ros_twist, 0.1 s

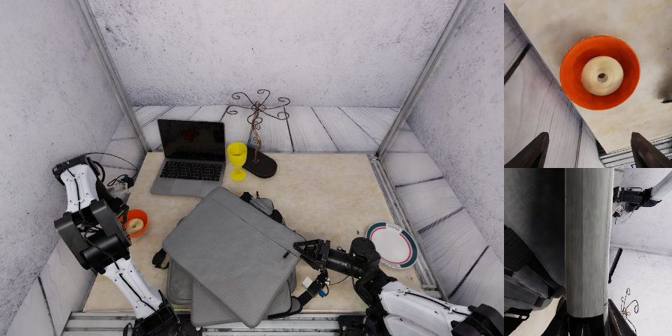R 191 -84 146, 39 91 -16, -1 18 98, 30. L 304 527 139, -1 0 -100, -43 -90 0, 75. Camera -128 63 876, 66 0 -75, 0 -100 1

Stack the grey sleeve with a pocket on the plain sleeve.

right_twist: {linear: {x: 0.004, y: -0.002, z: 0.000}, angular: {x: 0.00, y: 0.00, z: 0.00}}
right_gripper: {position: 0.000}
left_twist: {linear: {x: 0.000, y: 0.000, z: 0.000}, angular: {x: 0.00, y: 0.00, z: 0.00}}
left_gripper: {position: 0.076}
